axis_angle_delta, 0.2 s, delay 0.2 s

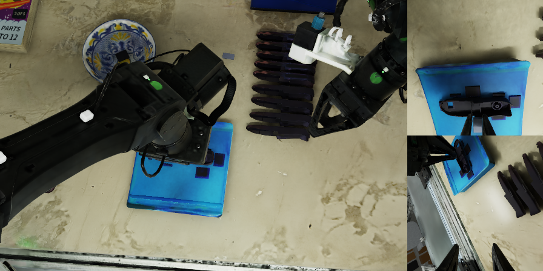R 255 -130 138, -34 56 -76, 59 -50 -63, 39. L 240 71 63, 6 -8 -100, -21 -98 6, 9. Camera 3 2 860, 31 4 -95, 1 -100 -4

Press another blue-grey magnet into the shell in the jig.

right position: 0.0 0.0 0.0; rotation: 0.81 0.54 -0.22 0.1; gripper: 3.8
left position: 0.4 0.1 0.8; rotation: -0.20 -0.63 0.75 5.6; gripper: 0.0
